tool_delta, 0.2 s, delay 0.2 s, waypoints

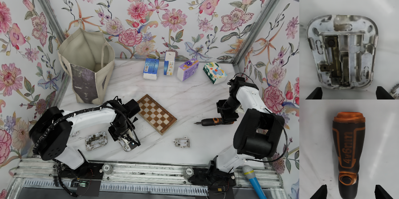R 375 777 410, 0 100 2, 11 1 -99, 62. L -132 818 331, -2 100 0, -81 -2 -59, 68. Camera 859, 0 83 55, 100 0 0

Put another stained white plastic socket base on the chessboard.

R500500500499500500501 L501493519503500498501
